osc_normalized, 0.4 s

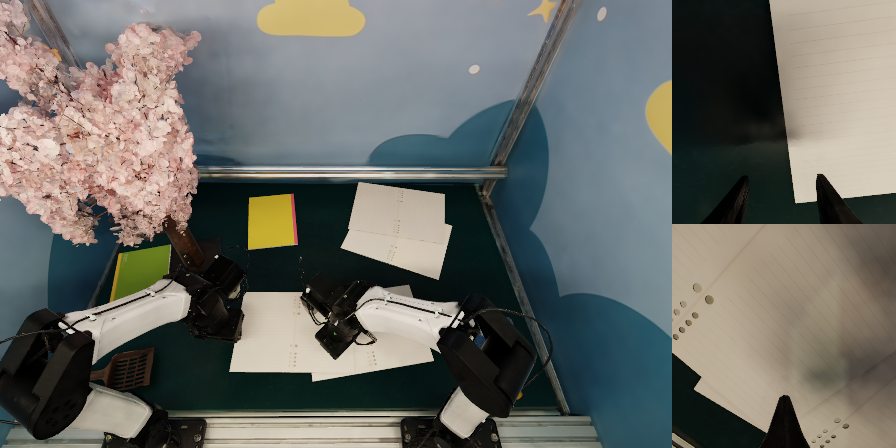R 196 -68 51, 12 15 -98, 72 -69 -2, 0. L 212 190 47, 6 -5 -100, -13 -99 4, 50. Camera -130 -63 885, 63 -1 -78, 0 -100 1

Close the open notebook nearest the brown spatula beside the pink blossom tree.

[-0.033, 0.001, -0.013, -0.038, 0.028, -0.024, 1.00, -0.039, -0.046, -0.025, -0.044, 0.054, -0.004, -0.07]
